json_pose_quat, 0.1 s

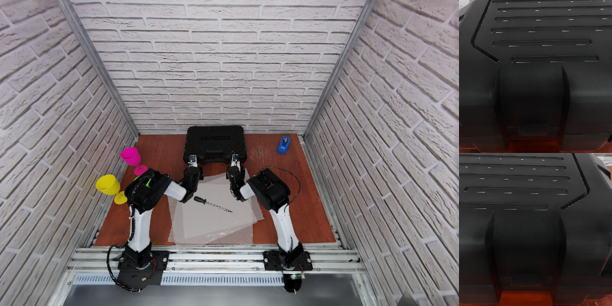R 478 -87 38, 95 3 -32, 3 -100 -1, 40. L 466 138 43, 94 4 -33, 4 -100 -2, 40. Camera -123 -50 891, 63 -1 -78, 0 -100 1
{"right": {"position": [0.478, -0.087, 0.038], "rotation": [0.012, -0.812, -0.012, -0.583], "gripper": 0.040}, "left": {"position": [0.466, 0.138, 0.043], "rotation": [0.020, -0.816, -0.010, -0.578], "gripper": 0.040}}

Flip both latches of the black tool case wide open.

{"right": {"position": [0.481, -0.092, 0.038], "rotation": [-0.003, -0.813, -0.006, -0.583], "gripper": 0.034}, "left": {"position": [0.471, 0.133, 0.041], "rotation": [0.007, -0.816, 0.001, -0.578], "gripper": 0.034}}
